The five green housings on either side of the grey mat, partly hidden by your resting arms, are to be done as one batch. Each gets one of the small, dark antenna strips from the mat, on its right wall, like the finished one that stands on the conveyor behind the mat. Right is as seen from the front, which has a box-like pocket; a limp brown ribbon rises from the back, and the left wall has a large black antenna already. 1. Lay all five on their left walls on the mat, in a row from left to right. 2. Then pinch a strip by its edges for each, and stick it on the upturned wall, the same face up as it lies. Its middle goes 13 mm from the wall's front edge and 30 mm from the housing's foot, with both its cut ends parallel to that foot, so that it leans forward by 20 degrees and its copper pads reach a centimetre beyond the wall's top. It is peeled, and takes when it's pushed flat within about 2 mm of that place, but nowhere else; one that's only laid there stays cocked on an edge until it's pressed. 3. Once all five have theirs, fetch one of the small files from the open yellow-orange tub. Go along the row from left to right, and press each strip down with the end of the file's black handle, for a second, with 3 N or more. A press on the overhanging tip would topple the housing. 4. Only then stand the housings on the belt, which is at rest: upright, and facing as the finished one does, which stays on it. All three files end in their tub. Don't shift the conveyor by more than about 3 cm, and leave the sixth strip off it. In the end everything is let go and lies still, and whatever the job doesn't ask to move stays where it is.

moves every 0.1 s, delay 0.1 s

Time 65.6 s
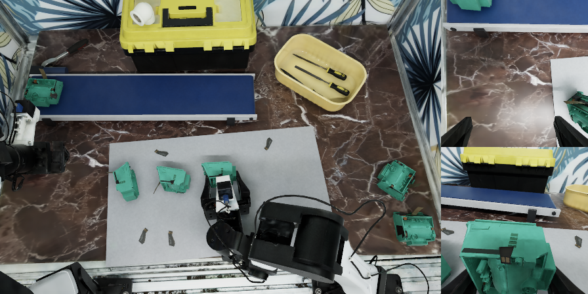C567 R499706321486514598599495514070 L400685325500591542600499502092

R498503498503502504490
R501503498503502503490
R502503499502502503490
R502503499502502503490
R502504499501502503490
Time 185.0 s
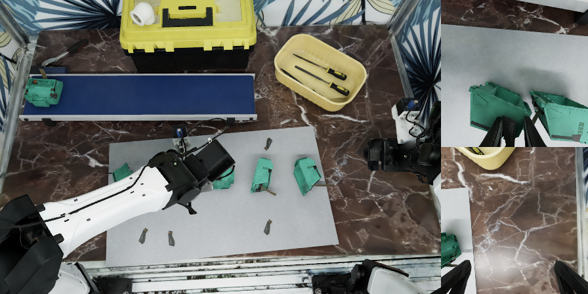C567 R593684327500590544600499501093 L480698319493591542598499518025

L495501498
L497501498
L497501498
L497501497
L497490497498500500508
L497480497498500500508
L497481497498500501505
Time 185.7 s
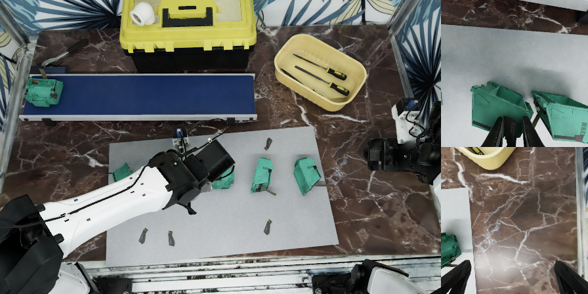C567 R593684327500590544600499501093 L479698318491591541598501518026

L500481501
L502484503502499498500
L503486504502499497500
L505486505503499496500
L506486506503499496500
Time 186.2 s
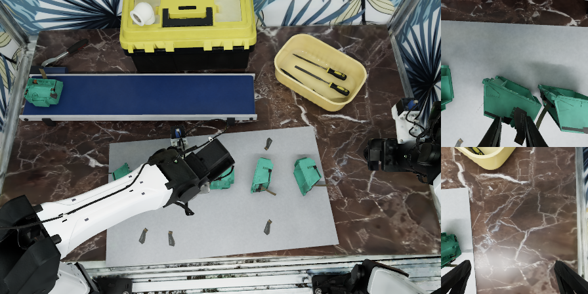C567 R593684327500590544600499501093 L477697317488592537598505517028

L505487505503499496500
L503491504502499497500
L501495502
hold
hold
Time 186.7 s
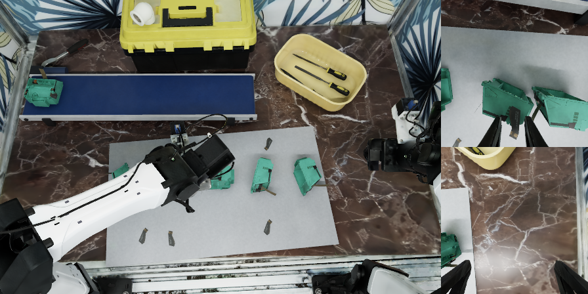C567 R593684327500590544600499501093 L478693318491591540598502518028

hold
hold
L500501500500500500472
L500501500500500500472
L500501500500500500489
hold
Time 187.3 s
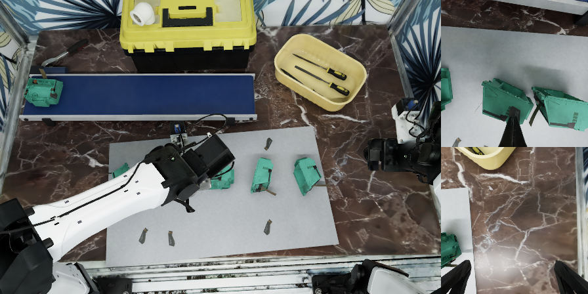C567 R593684327500590544600499501093 L478693318491591540598502518000

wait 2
L501503499
L503506498501500499500
L503506498
L501509497
L499510497500501501500
L499509497
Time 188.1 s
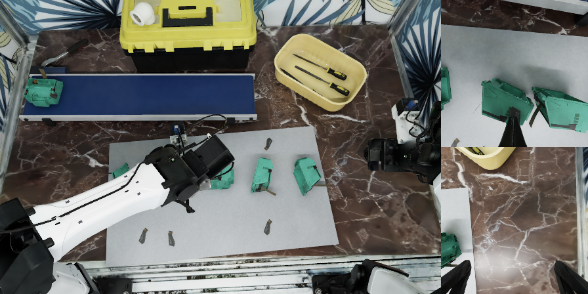C567 R593684327500590544600499501093 L478694318491591540598501519000

L500507498
L500505498
L500505498
L499506498
L499505498
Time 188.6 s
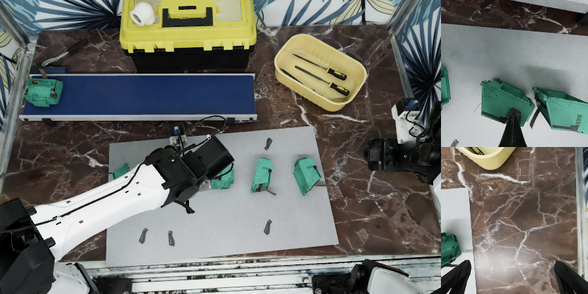C567 R593684327500590544600499501093 L478695318491591540598501519000

L500505498
L500503499
hold
hold
hold
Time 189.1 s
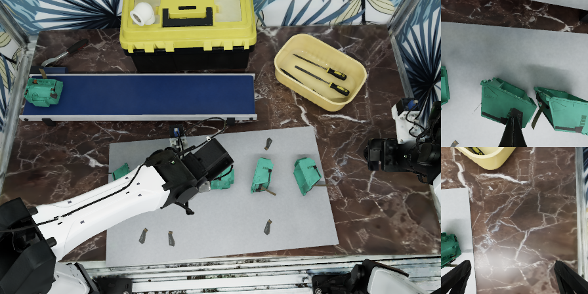C567 R593684327500590544600499501093 L478696317491591540598501519000

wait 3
L501501499
L502502498
L502502498
L501502500
L499502501
L499502501
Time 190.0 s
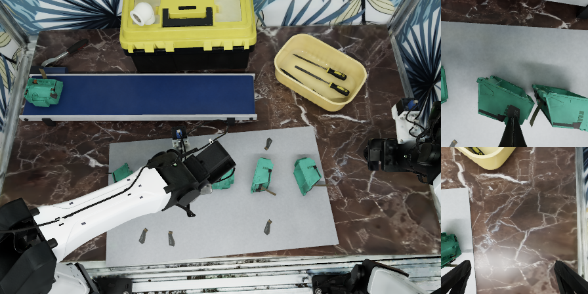C567 R593684327500590544600499501093 L479696316491591540598502517000

hold
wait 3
L500501501
L500502502
L500503502
L499504501
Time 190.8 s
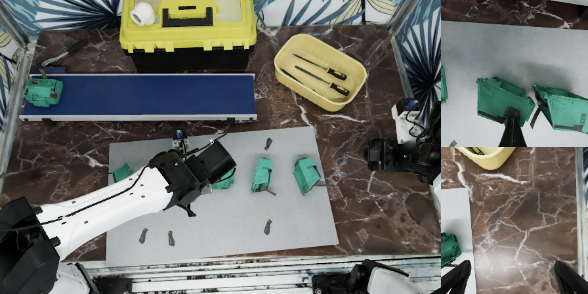C567 R593684327500590544600499501093 L479697317491591540598502518000

L499505500
L498505499
L497507497498499501500
L495509495496500501500
L495510494496500502500
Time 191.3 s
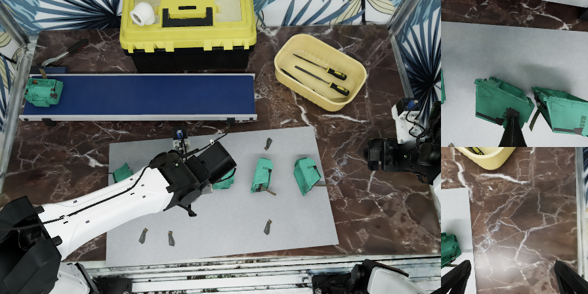C567 R593684327500590544600499501093 L479697317491591541598502518000

L495510494496500502500
L496510494496500502500
L495510494496500502500
L496510494496500502500
L496510494496500502500
L495509494496500501500
L496509495496500501500
L496509495496500501500
L498507495496501501500
L498507494496501501500
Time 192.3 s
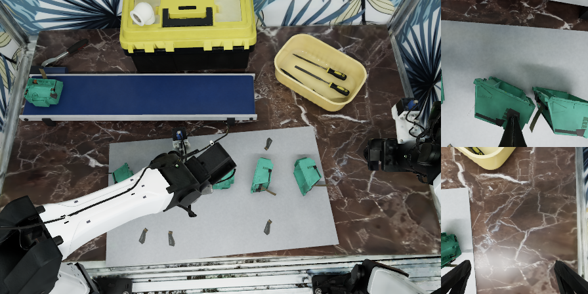C567 R593684327500590544600499501093 L479698317491591541598501519000

L497509493495501502500
L496511491494501502500
L495513489493501503500
L494515487492501503500
L494515488492501503500
L494514488492501503500
L494514488493501503500
L494514488493501503500
L494514488493501503500
L493514488493501503500
L493514488492501503500
L493514488492501503500
L498500498499500501500
L502485508506499498500
L504479509506499497531
L504473510506499497531
L504475508505500497521
L503477507505500497500
L502481506504500497500
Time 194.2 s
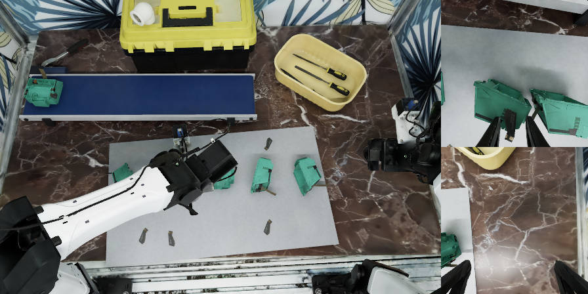C567 R593684327500590544600499501093 L480696318491590542598501519030

L501482505504500498500
L502482505504500498500
L502482505504500497500
L502483505504500497500
L501487504503500498500
L501494502
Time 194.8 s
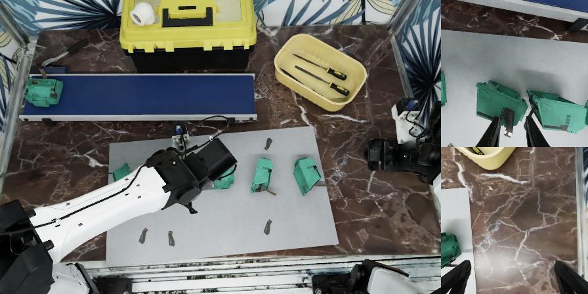C567 R593684327500590544600499501093 L480692319493589545598498519030

hold
L499502499
L500502500
L500502500
L500502500
L500502500
L500502500
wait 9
R491502506497504503484 L485500501499503501500
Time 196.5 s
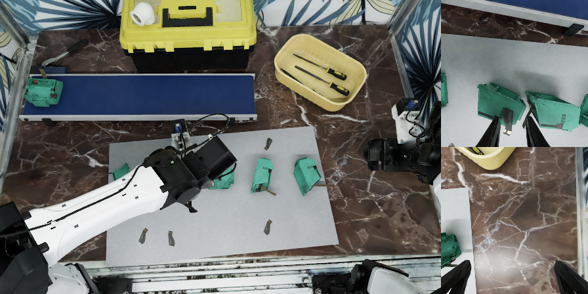C567 R593684327500590544600499501093 L480691320493589546598498519030

R483504512494508506484 L470498502498506501500
R479505516492511508491 L461497502498508501500
R477505520491513508484 L460491501499509499500
R475505520490515508484 L465489502500510497500
R472506521489515508491 L464492502499510497500
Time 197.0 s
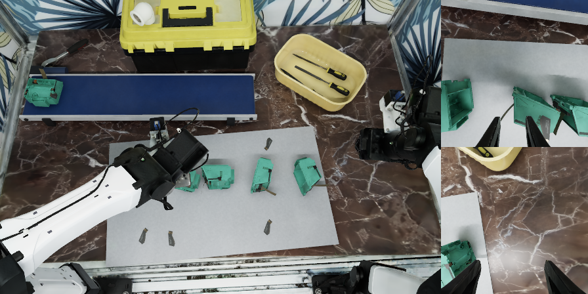C567 R585686332496593536600506495067 L466691320491590543599503516030

R481505513492513505500 L478495501499508497500
R479507512492512504483 L479495501500509497500
R475508512491512503483 L477495501500509497500
R467510518489512503491 L468495501500509497500
R475509514491510502500 L476493502501507497500
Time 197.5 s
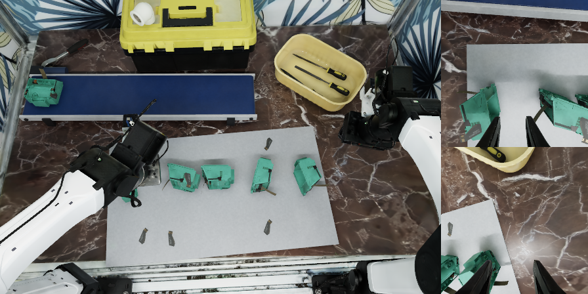C567 R574689340493596527598512483046 L451690321493591541599503510030

R475511510491511501483 L478493502501508497500
R473512508491511500483 L476495503501508497500
R467515511490511500491 L468495503501507497500
R473513508492509499500 L477494503502507497500
R475514505492510498500 L478493503502508497500
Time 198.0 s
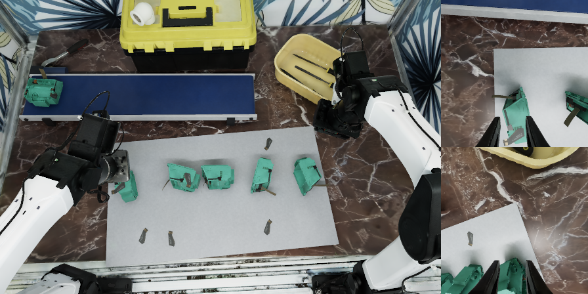C567 R559694346492598518596513474030 L436689322494591540600503509030

R474514503491510497500 L475494504502507497500
R468517505491510497500 L467494505502506497500
R473515502492508497500 L477494503503506497500
R475517499492508496500 L479493504503508497500
R475518498492509495500 L476492505503508497500
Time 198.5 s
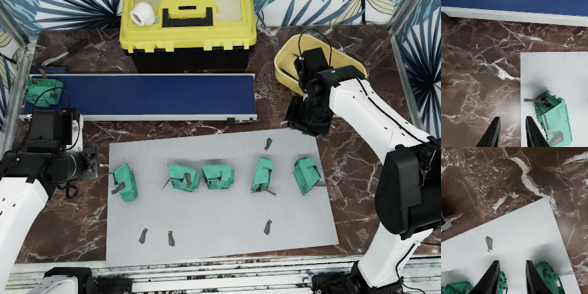C567 R545700348493599509593510465030 L421688322494592539600503508030

R471520500493509494500 L469491506503506497500
R475518497493507495500 L477490507504506498500
R484517495494506495500 L484490509504508498500
R492515495495506495500 L487490509504508497500
R495514496496505495500 L486490509504506497500
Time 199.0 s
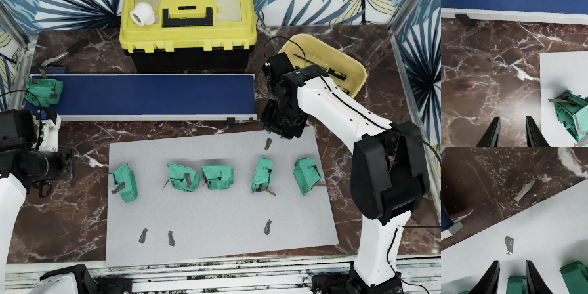C567 R534706349496600504592506460030 L409688322495592539600502507030

R497514496496504495500 L488491508504505498500
R496512496497503495500 L493491507504505498500
R497510497497502496500 L495491507504504497500
R498509498498502496500 L496491508504504497500
R499509499498502496500 L497491508504503497500
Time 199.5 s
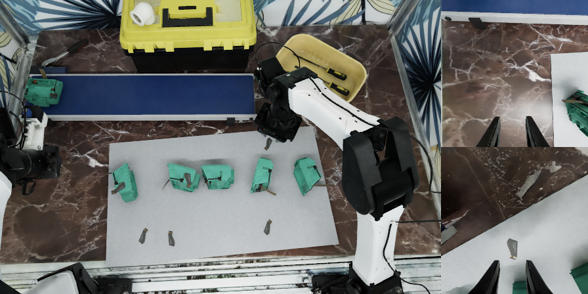C567 R532709348497600501590503457030 L403687323496592539600502505030

R498509498498501496500 L497492507504503497500
R497509499498501496500 L497492507504503498500
R499508499498501496500 L498492507504503498500
R501506499499501496500 L501492507504503498500
R503504498499501496500 L503492507504502497500
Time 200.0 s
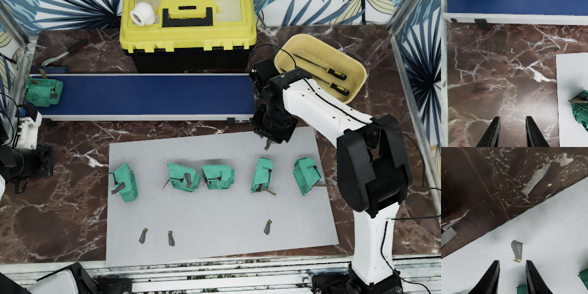C567 R530711348498600500590502455030 L399687323496592539600502504030

R503504498499501496500 L504492506504502497500
R503504498499500496500 L504492506504502497500
R503504498499500496500 L504493505503501498500
R503504498499500497500 L503495503502501498500
R503503498 L502497502
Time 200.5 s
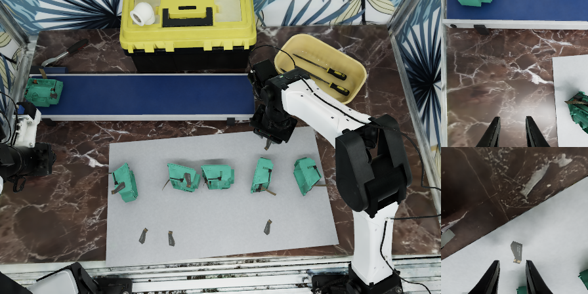C567 R530712348500600501589500455030 L400685324498591541600500503030

R502501499 L501498501
hold
hold
hold
R500503499
